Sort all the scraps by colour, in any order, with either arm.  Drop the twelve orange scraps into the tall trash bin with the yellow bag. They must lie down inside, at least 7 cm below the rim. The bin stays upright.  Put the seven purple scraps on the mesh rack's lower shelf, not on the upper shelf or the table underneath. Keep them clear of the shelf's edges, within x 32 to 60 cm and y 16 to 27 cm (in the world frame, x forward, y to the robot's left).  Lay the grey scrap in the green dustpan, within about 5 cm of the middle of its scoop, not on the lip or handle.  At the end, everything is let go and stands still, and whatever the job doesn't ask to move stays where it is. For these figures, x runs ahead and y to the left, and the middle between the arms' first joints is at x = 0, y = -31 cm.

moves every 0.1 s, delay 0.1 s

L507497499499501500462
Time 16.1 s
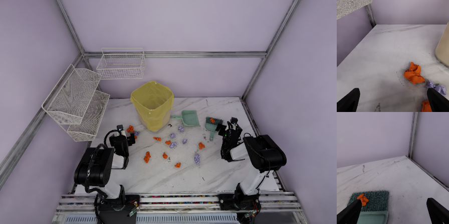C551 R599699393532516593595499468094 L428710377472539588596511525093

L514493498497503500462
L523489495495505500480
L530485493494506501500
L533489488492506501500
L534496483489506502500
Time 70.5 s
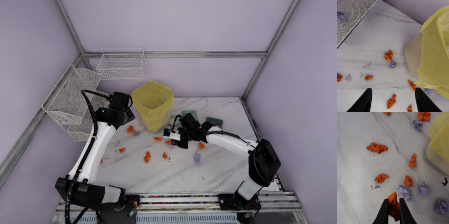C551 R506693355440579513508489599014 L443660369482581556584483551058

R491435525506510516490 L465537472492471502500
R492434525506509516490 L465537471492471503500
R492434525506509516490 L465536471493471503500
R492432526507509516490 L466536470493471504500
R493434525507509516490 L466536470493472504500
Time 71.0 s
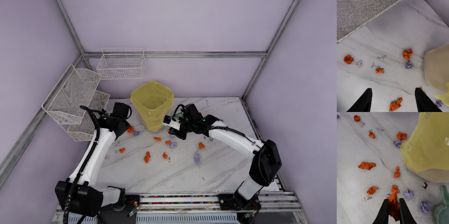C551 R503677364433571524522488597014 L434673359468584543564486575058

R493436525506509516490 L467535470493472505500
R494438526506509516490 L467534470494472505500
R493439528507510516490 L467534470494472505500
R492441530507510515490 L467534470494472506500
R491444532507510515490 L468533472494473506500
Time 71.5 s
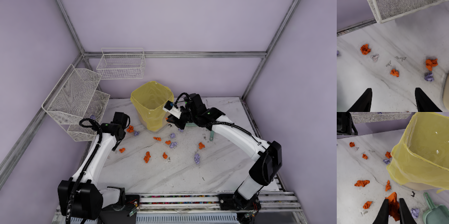C551 R500660372427560534534488593014 L425686349457586528538489592058

R491443534507510515490 L470531473493475506500
R492444536508511516490 L473529477493478506500
R491443538509511516490 L476528480491481506500
R489448541509512516490 L479525482491484506500
R486451545509512517490 L480523483490486506500
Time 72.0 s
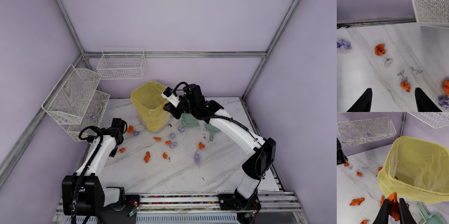C551 R495647382424549543545491589014 L418697344451586515513490599058

R485459547509512517490 L482520484490488506500
R484465548509511516490 L483518485490490505500
R484470548509511516490 L483519485489490505500
R484471546510511515490 L483519484489490505500
R490469535510509514490 L485517484488492505500
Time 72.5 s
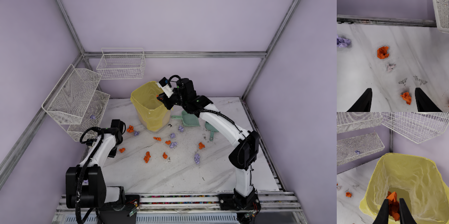C551 R487645398425540553556496583014 L415702344449586509501490599058

R493468530510508513490 L486515484488493505500
R494466526510506513490 L487513484488494505500
R493465525511506512490 L487513484488494505500
R494468523510505511490 L488513484488495505500
R497470519509505510490 L488511483488495505500
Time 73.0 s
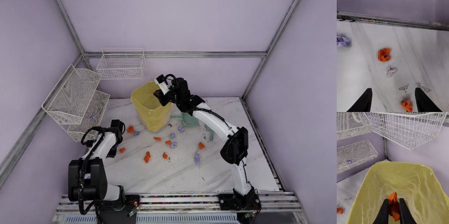C551 R482647407426534558561499579014 L413706345448585505495491599058

R498469516509504510490 L489509483488496504500
R499469514509504509490 L490507482488497504500
R499467514510504509490 L491506482489498504500
R499468515510504509490 L492506482489498504500
R498469514509504509490 L492506482488498504500
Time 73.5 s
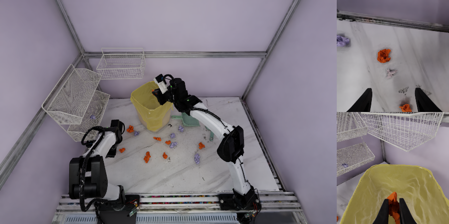C551 R481649410427532560564500577014 L412707345448585504493491599058

R499469513509503509490 L493506482489498503500
R500468510509503508490 L495504485491499502500
R501467508509502508490 L498500489494499502500
R502466507509502507490 L499500493496500501500
R502466506509502507490 L500500496
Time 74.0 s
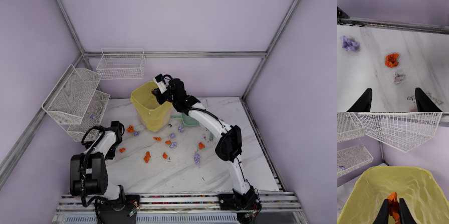C551 R480650412427530562565501576014 L410708341445584495491500600058

R502467506509502507490
R502468506508502507490
R502471505508502506490
R502478504506502505490 L501500502
R502489503503501502490
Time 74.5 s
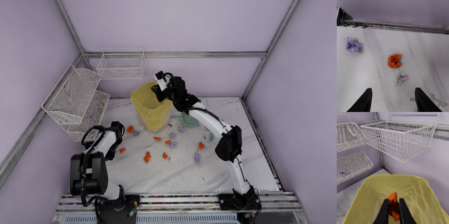C551 R479643413427523564566500576014 L410708340445583494491502600058

R502496502
R502498501
R501503500
R500505499
R500505499
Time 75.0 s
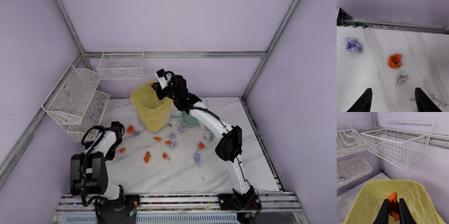C551 R480640414427519565566499575014 L410708340445583494491502600058

R500505499
R500505499
R500505499
R500505499
R500505499
R500504499
R500504499
R500503500
R499502500
hold
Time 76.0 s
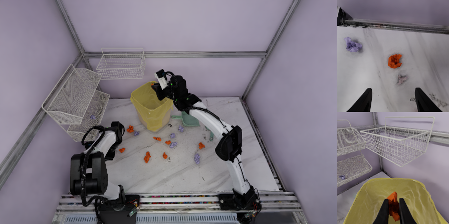C551 R480641414427521565566499575014 L410708340445583494491502600058

hold
hold
hold
R499499500500500501531 L498501499501506497493
R499499500500500501531 L496502497500513494493
R500499500500500501521 L495503494500518493500
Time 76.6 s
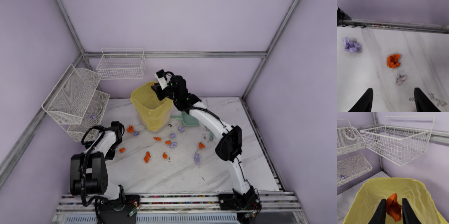C551 R480641414427521565566499575032 L410708340446584495493501600053

L495504492499521492500
L497506495499524492500
L498507497500526492500
L499507498501527493500
L499506499502527494500
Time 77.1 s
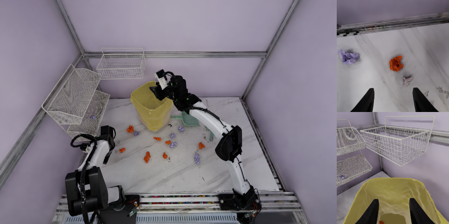C551 R480641414427521565566499575043 L407709336453588506515501599051

L499505501503528496500
L499505502503528496500
L499505503504529497500
L499504504505529498500
L499504504506530499500
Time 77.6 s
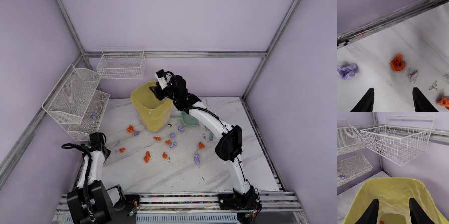C551 R480642414427521565566500575043 L404711333463591519542498591051

L500502506507530500500
L500502507508531502500
L500501508509531503500
L499501508510531504500
L498499509511531505500
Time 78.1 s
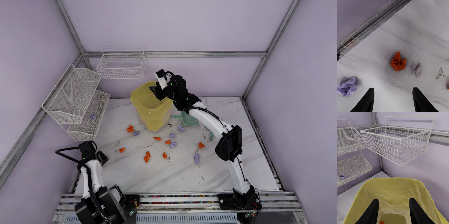C551 R480642414427521565566500575043 L403713331472590532566494575051

L499498510512531506500
L499498511513531507500
L499497512514532508500
L499497512515532509500
L499497512516532511500
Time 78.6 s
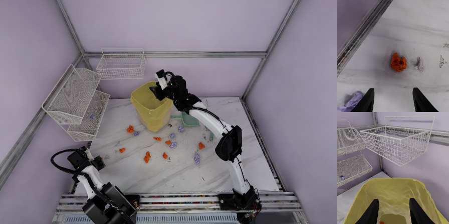C551 R480642414427521565566500575043 L400715329481587546585491552051

L500499512516532511500
L499502516516531512500
L497505519517530513500
L498507522515523511500
L498504523513515510500
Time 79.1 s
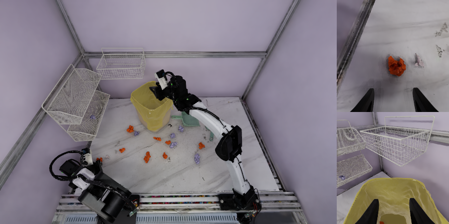C551 R480642414427521565566500575043 L399719330492580559597493524051

L497500524511510509500
L497498522510507507500
L498498518509505505500
L500498515508504504500
L501499514507503503500
